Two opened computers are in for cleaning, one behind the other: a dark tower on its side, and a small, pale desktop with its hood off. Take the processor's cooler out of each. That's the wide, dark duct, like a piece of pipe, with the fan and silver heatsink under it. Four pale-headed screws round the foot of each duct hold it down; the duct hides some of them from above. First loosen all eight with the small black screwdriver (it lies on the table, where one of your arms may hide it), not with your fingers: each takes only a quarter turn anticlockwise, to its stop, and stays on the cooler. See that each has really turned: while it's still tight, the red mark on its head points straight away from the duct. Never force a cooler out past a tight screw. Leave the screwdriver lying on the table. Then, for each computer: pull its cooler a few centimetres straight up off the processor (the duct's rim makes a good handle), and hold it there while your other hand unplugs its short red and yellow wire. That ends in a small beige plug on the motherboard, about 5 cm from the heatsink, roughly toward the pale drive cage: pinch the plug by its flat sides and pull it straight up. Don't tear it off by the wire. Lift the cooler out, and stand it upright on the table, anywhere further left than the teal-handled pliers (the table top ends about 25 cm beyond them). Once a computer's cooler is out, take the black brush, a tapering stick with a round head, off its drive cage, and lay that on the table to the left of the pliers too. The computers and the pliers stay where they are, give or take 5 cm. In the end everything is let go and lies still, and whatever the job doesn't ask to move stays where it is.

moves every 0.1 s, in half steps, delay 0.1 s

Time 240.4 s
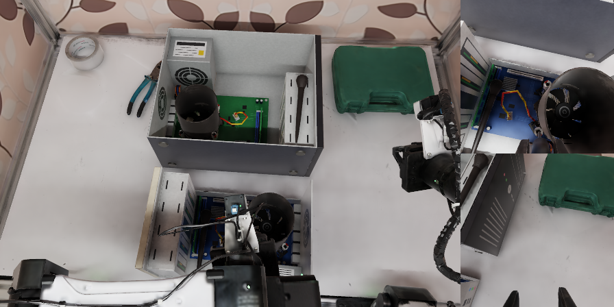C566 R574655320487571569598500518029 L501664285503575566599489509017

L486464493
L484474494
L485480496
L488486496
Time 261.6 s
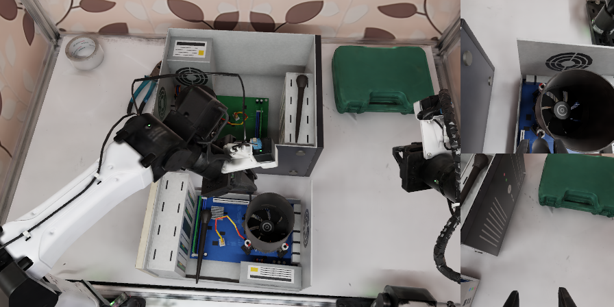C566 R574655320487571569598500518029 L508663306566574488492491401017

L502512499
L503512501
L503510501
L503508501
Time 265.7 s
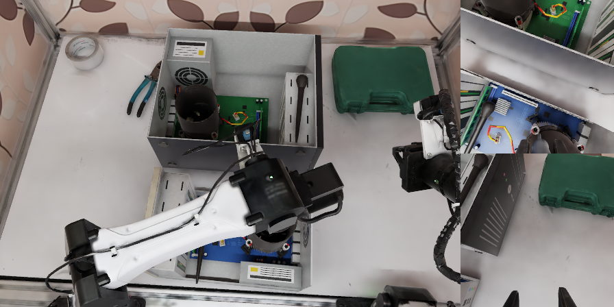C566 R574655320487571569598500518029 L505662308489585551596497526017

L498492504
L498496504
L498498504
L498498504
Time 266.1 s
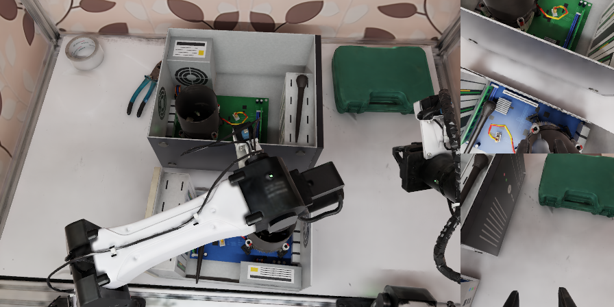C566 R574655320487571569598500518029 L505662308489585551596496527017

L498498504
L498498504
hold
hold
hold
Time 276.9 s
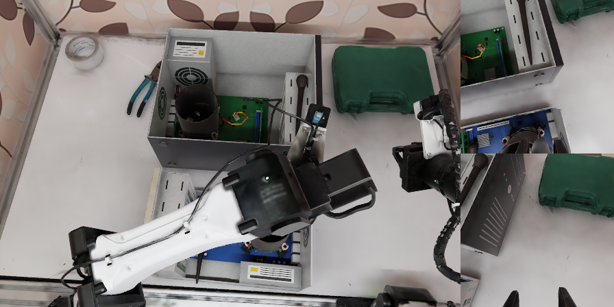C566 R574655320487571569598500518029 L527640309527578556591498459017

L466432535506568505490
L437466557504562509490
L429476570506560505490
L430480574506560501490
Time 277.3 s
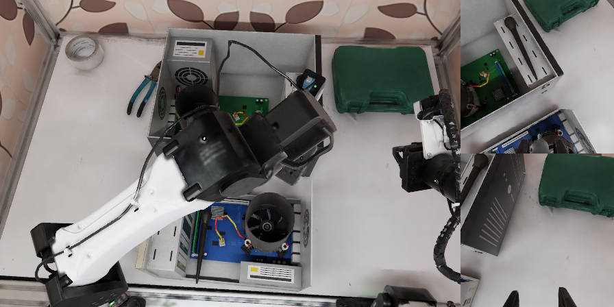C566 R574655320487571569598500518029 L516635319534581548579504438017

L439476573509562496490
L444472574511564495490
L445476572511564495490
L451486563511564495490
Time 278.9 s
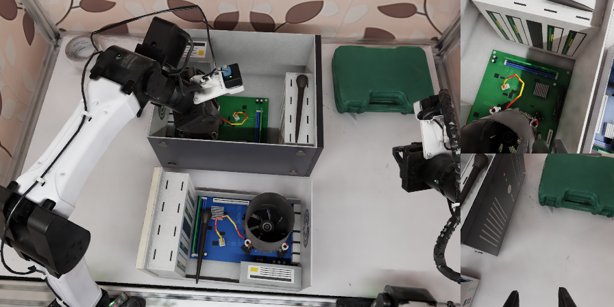C566 R574655320487571569598500518029 L490660344553584515518507402017

L511514512501510487490
L516506506499510488490
L517500503499508488490
L515498504499508488490
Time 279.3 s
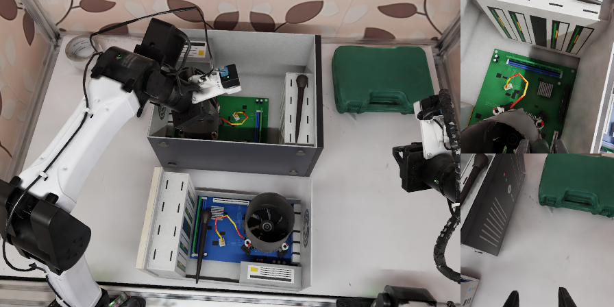C566 R574655320487571569598500518029 L490662345553583515517507402017

L515498504499508488490
L512500504500506490490
L508500504500504493490
L506500501
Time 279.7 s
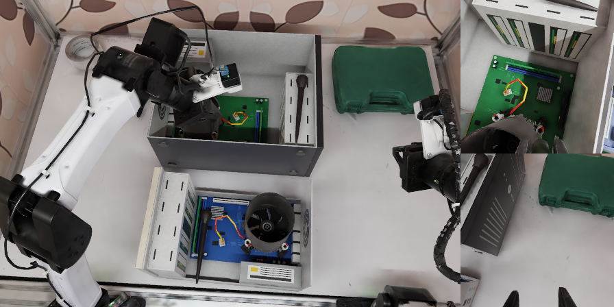C566 R574655320487571569598500518029 L491662346557581514514507401017

hold
hold
L499504498
L496504498
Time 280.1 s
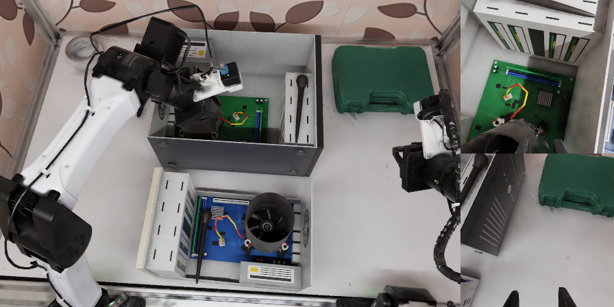C566 R574655320487571569598500518029 L492662346558580514514507401017

L496504498
hold
hold
hold
hold
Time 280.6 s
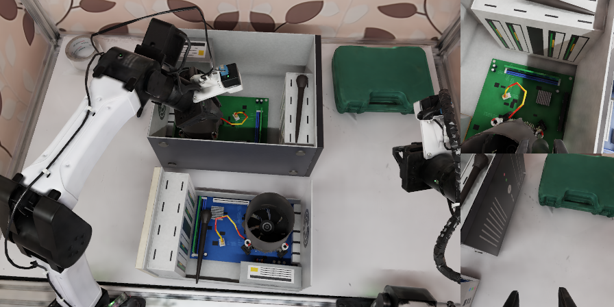C566 R574655320487571569598500518029 L492662346558581513514506401017

L499502503
L499504506498500501490
L499508506
L499512506
L501510502
L502510499
L502514499
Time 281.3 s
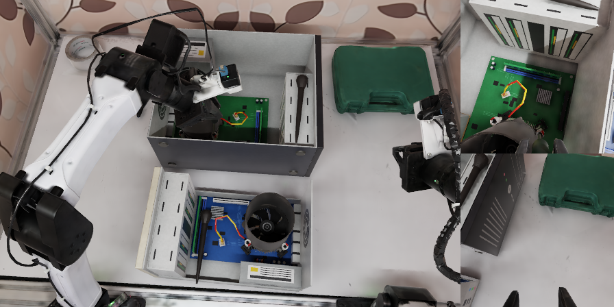C566 R574655320487571569598500518029 L491665346557581512514505401017

L502512499
L499510498
L499510498
L502510499
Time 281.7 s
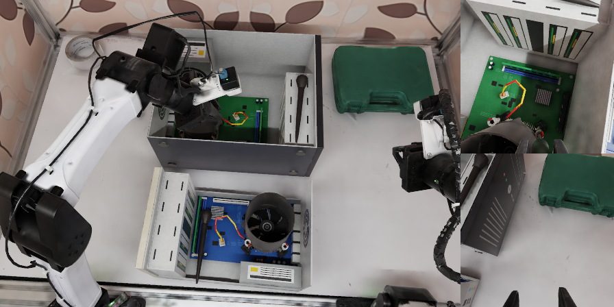C566 R574655320487571569598500518029 L491666346558580512514505401017

L502510499
L502510499
L500510500
L500510500
L502510499
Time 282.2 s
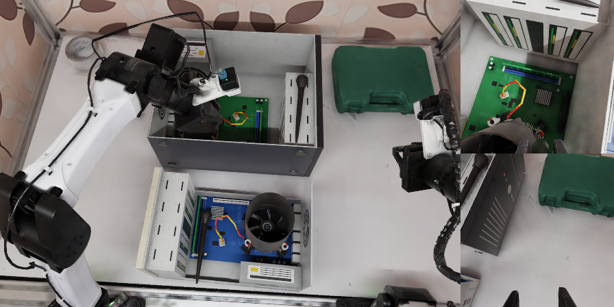C566 R574655320487571569598500518029 L491666346558580513514505401017

L500510500
L501510502
L501510502
L501508502
L499510503
L499508503
L496510505501472502490
L492510510503446498490
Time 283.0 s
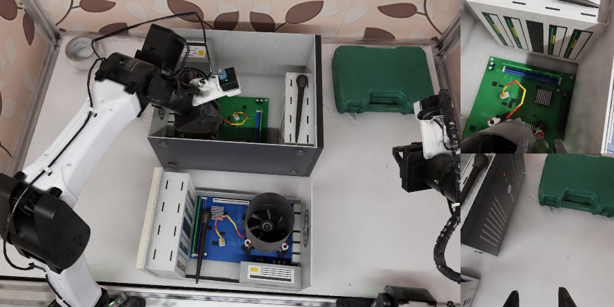C566 R574655320487571569598500518029 L491665346559580514516506401017

L489508512504424495490
L487508516502412496490
L485508517498404494490
L481508518498402494490
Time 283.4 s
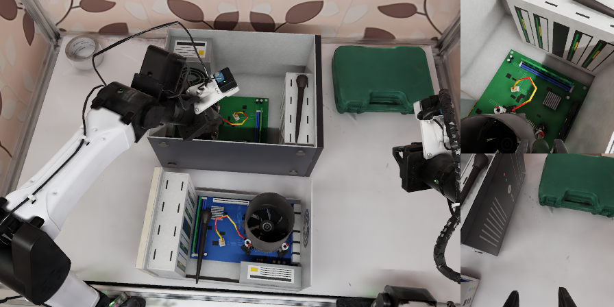C566 R574655320487571569598500518029 L490665346552576538548510413017

L477508513497398492490
L473508511499394491490
L473508506499394491490
L471510503500394490490
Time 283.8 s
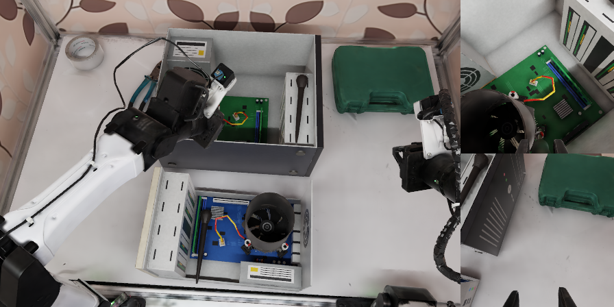C566 R574655320487571569598500518029 L489665347532574559582510443017

L472510497500396490490
L474508494500396490490
L478508493500396490490
L480510489499398488490
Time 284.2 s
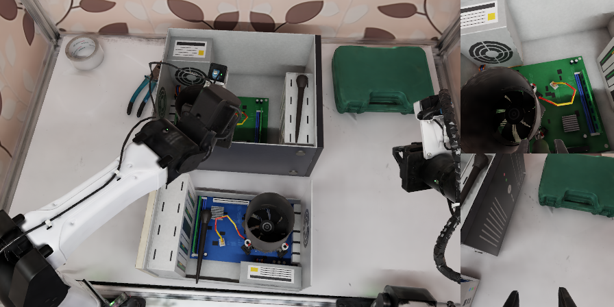C566 R574655320487571569598500518029 L488665348504571571599508487017

L482510488501398487490
L485510486503398486490
L487506485503414486490
L490504485504428485490
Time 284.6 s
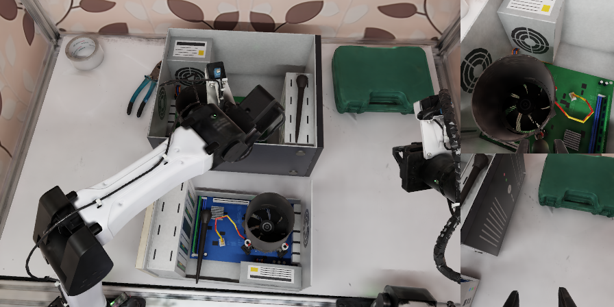C566 R574655320487571569598500518029 L487665348472569567595508531017

L488498486503448483490
L490492490501462487490
L493484490501474487490
L496476491500480490490
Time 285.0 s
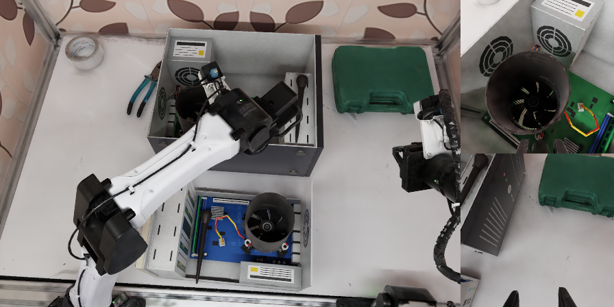C566 R574655320487571569598500518029 L486665347462569562587504549017

L494470492500482490490
L495464493502482492490
L494466492502486492490
L493470490503490493490
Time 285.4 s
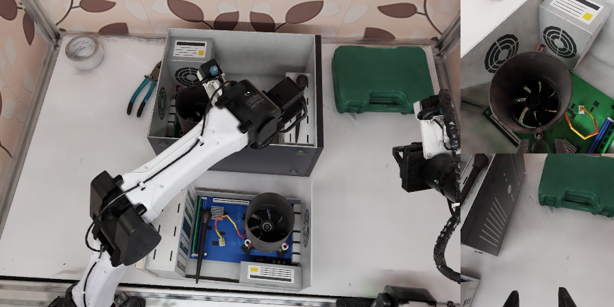C566 R574655320487571569598500518029 L487663348459570559584503555017

L492476491503492493490
L492476491502494496490
L490476492
L490476492
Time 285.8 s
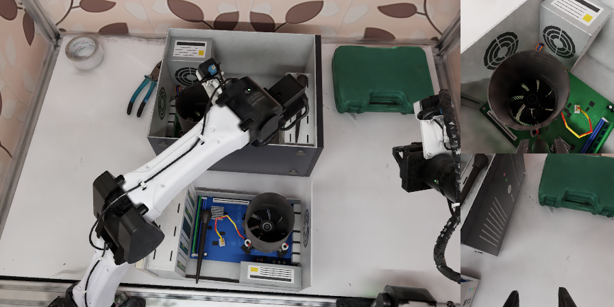C566 R574655320487571569598500518029 L487663347461570559582499557017

L490482492
L490488492
L492494496
L496496498
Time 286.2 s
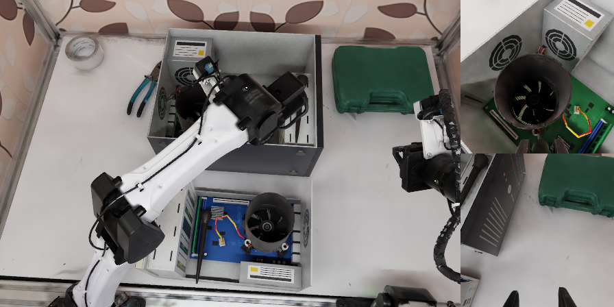C566 R574655320487571569598500518029 L486661347460571558582499558017

L497496499
L500496500
L500496500
L500496500
L500496500
L500496500
L500496500
L500496500
L498496501
L498496501
L516490502499512503490
L530484501498526504490
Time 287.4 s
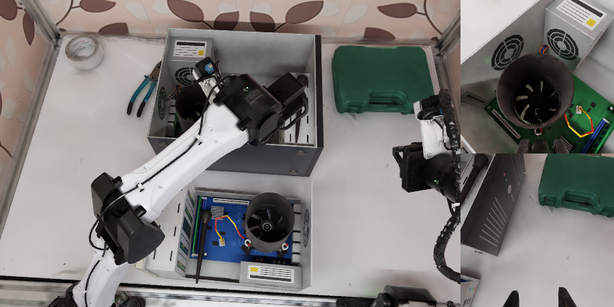C566 R574655320487571569598500518029 L486661346459570558582500557017

L537484504498536504490
L536484510497544502490
L529482514497548499490
L531480520498550497490
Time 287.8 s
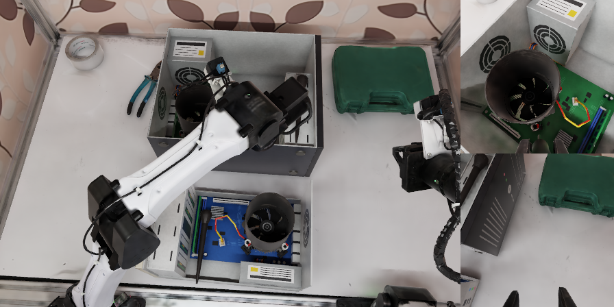C566 R574655320487571569598500518029 L490661346466570563591506542017

L539482525497556495490
L543486531495562493490
L545488537494572495490
L548486542494580495490
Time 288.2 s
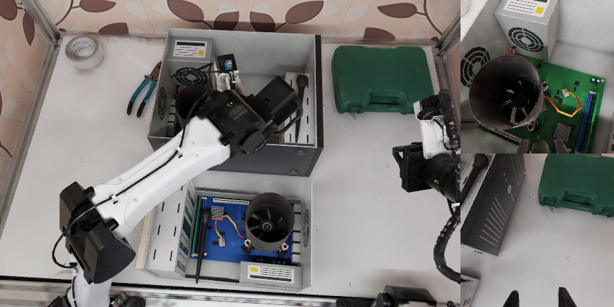C566 R574655320487571569598500518029 L492661348482573566598510516017

L551480550494598495490
L554478558493614493490
L552476562493626493490
L553474561494634492490
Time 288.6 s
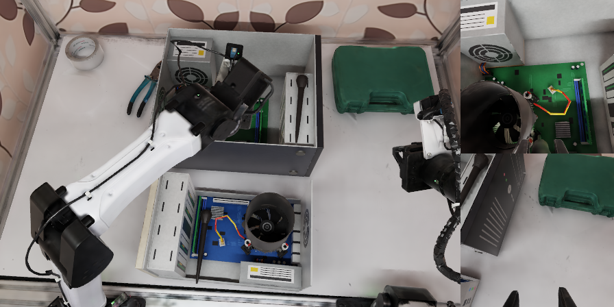C566 R574655320487571569598500518029 L494663356509579561596510473017

L549472551496630491490
L548472549498624487490
L536492536496606491490
L525510519493592493490
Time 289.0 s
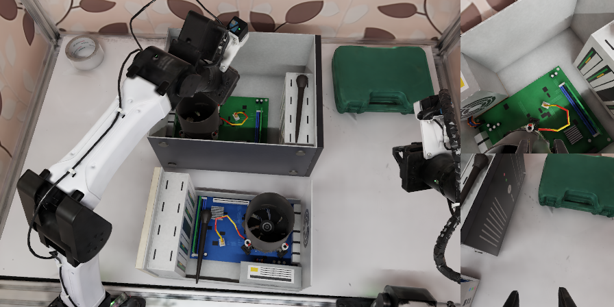C566 R574655320487571569598500518029 L495658367538580547570508429017

L518514505491576494490
L514508500492566491490
L504506495492556491490
L493508490492550491490
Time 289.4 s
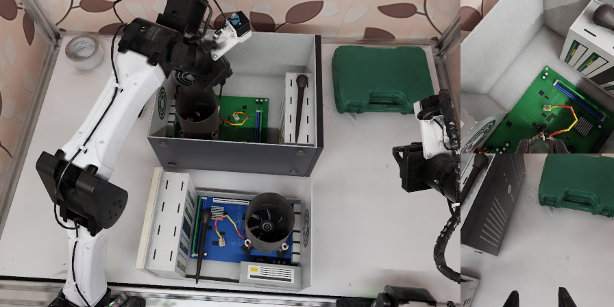C566 R574655320487571569598500518029 L495659370548582532547506412017

L489516483492542491490
L490520482492538491490
L500520486493530490490
L511520495497522488490
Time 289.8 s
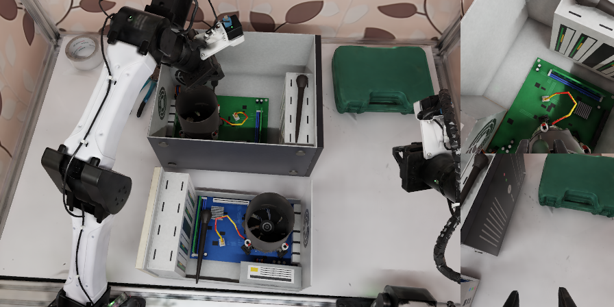C566 R574655320487571569598500518029 L491660368551583522534505406017

L514516495495516486490
L513514498494512487490
L512496497497510485490
L512492497497508485490
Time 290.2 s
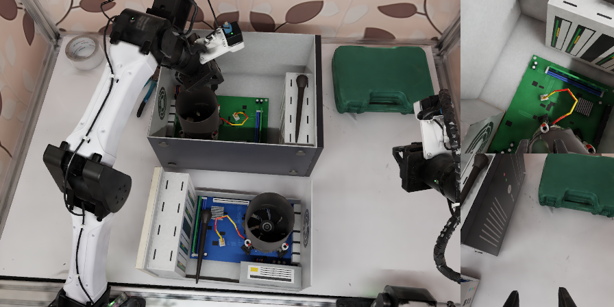C566 R574655320487571569598500518029 L492663368551583520531504405017

L512494497495508486490
L512492497495508486490
L512492497497506488490
L512498497498506489490
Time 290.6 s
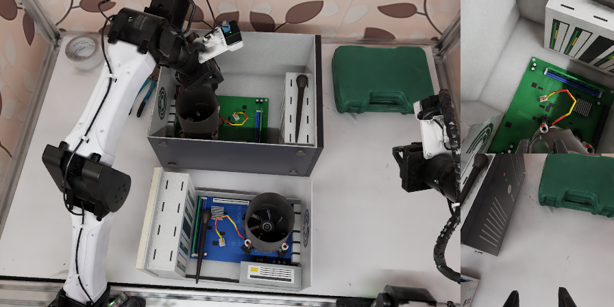C566 R574655320487571569598500518029 L492662368554582519529503404017

L512504499498504494490
L507506503
L505502507
L503504508
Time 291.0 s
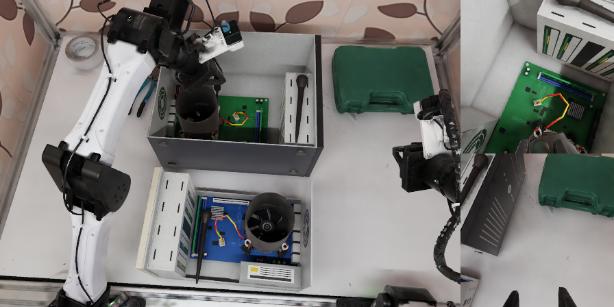C566 R574655320487571569598500518029 L493662367557581516528500404017

L500504507
L499504506
L499506503
L498504501
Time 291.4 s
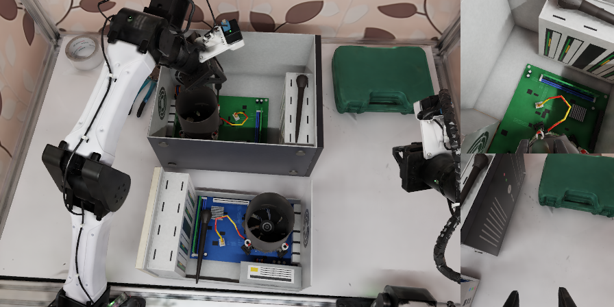C566 R574655320487571569598500518029 L493662368557580517528501404017

L498504501
hold
hold
hold
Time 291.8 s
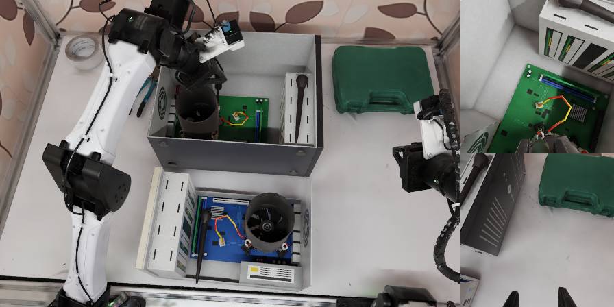C566 R574655320487571569598500518029 L494662368557580517528501404017

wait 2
L497504499500502500490
L497508499
L496514498500504500490
L498512497502506499490
L499502498505506497490
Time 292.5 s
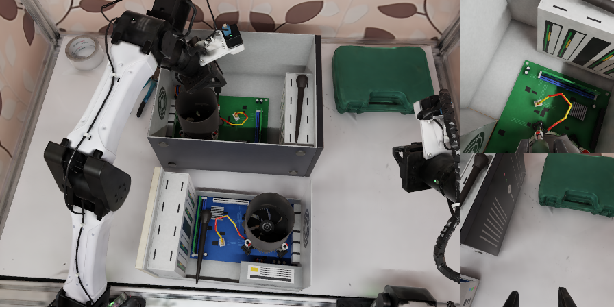C566 R574655320487571569598500518029 L493665368557581515526499404017

L499504498504504499490
L501508497
L501512497
L501512497
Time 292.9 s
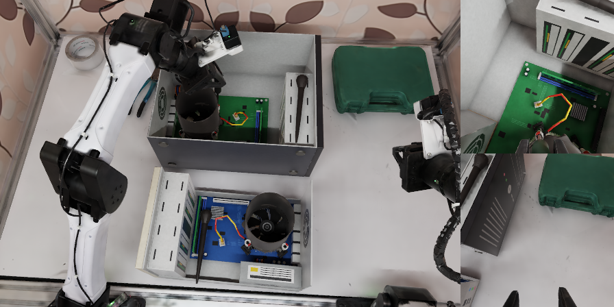C566 R574655320487571569598500518029 L493665367558580515525500403017

L501512497
L502512499
L502512499
L497512502501474502490
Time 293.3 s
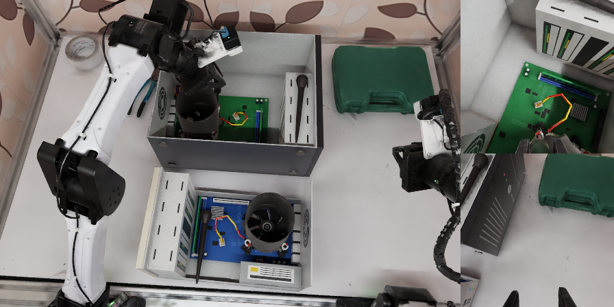C566 R574655320487571569598500518029 L493665367558580516525501403017

L493512505503448501490
L488510511504424502490
L487508516504408502490
L482510517501400502490
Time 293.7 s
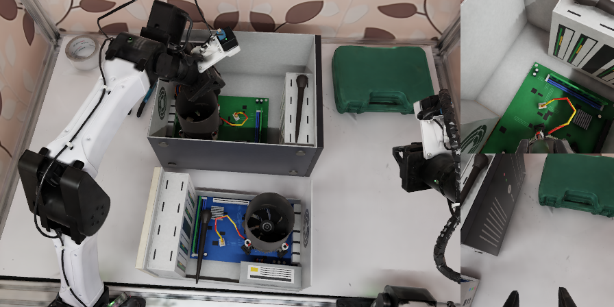C566 R574655320487571569598500518029 L492665367553578533548504412017

L477510513500396500490
L475510510497394499490
L473510504499392498490
L473510499499392498490
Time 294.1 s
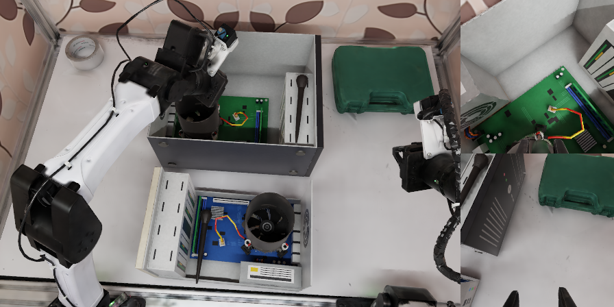C566 R574655320487571569598500518029 L491665368533577555582506443017

L473512492501392497490
L474510491501392497490
L478510486499392498490
L483510485499394498490
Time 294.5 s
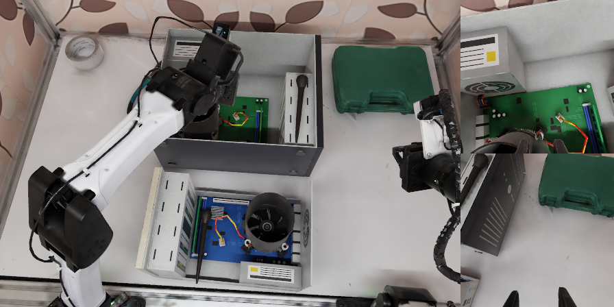C566 R574655320487571569598500518029 L490665369503575566599507488017

L485510481502394496490
L486510480502420496490
L488510479501448494490
L490502482500470493490
